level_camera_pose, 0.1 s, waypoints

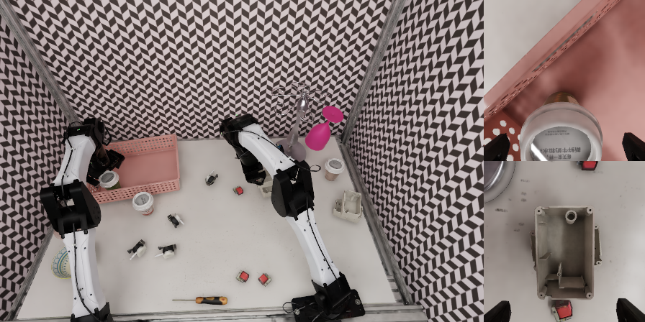R 54 758 596, 31 94 11, 20 5 -98, 89. L -497 790 603, -17 98 12, 49 -2 87, 93. Camera 874, 0 76 65, 100 0 0
R513690399531594511520505402089 L376698401483598512549498587093

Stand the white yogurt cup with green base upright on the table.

R513690399530594512519506402089 L376702400485598508549500587093
